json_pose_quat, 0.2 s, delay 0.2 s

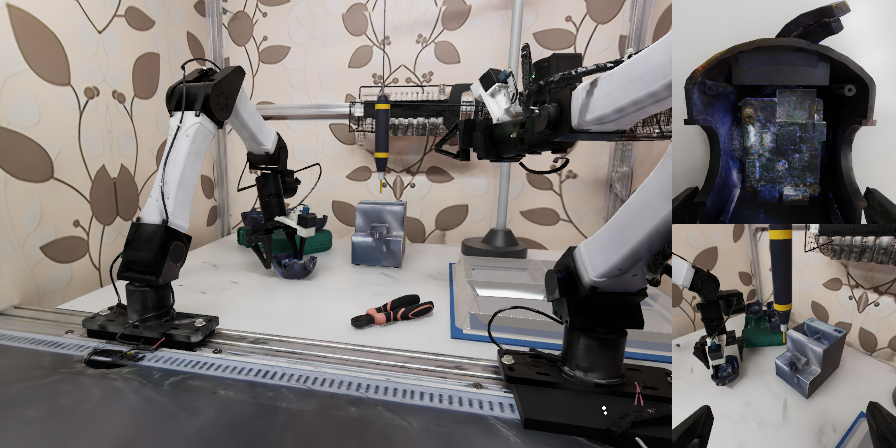R 274 -155 289, 69 71 -14, 72 -69 -2, 97. L 351 221 37, -12 -23 -97, -91 42 1, 96. Camera -508 -114 287, 96 23 -18, 24 -97 0
{"right": {"position": [0.274, -0.155, 0.289], "rotation": [0.263, -0.697, -0.289, -0.601], "gripper": 0.097}, "left": {"position": [0.351, 0.221, 0.037], "rotation": [0.113, 0.535, -0.835, 0.068], "gripper": 0.096}}

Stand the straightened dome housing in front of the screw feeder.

{"right": {"position": [0.274, -0.155, 0.288]}, "left": {"position": [0.350, 0.219, 0.044], "gripper": 0.062}}
